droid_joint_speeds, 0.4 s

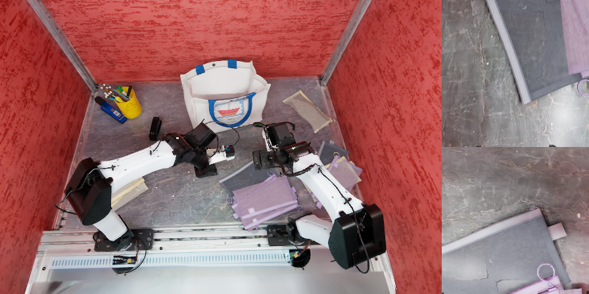R joints 18 68 47 -45 -3 9, 256 -217 122, 37 15 -92, 18 -98 -9, 91. L joints -49 98 72 -42 12 27, 229 -18 120, 7 -41 -91, -98 -19 1, 45. Camera -115 -40 934, 47 -1 -88, -3 -100 -1

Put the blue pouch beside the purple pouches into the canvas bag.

[-0.19, 0.37, 0.35, -0.37, -0.03, 0.71, 0.51, -0.03, 0.27, 0.37, -0.34, 0.27, 0.92, 0.04]
